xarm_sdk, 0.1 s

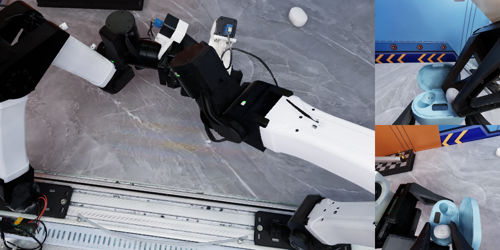R 277 -61 179, 83 16 -54, 6 -98 -21, 25. L 298 -58 151, -13 -99 3, -99 14 5, 58. Camera -99 -70 701, 42 5 -91, 13 -99 0
right.set_servo_cartesian([277.3, -61.1, 179.4, -158.9, -54.7, -14.1])
right.set_gripper_position(232)
left.set_servo_cartesian([297.6, -58.1, 150.5, 53.1, -86.7, 29.1])
left.set_gripper_position(532)

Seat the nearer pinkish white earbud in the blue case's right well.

right.set_servo_cartesian([279.1, -68.5, 207.3, -159.9, -54.8, -13.4])
right.set_gripper_position(227)
left.set_servo_cartesian([298.0, -56.6, 150.1, 56.1, -86.7, 26.0])
left.set_gripper_position(421)
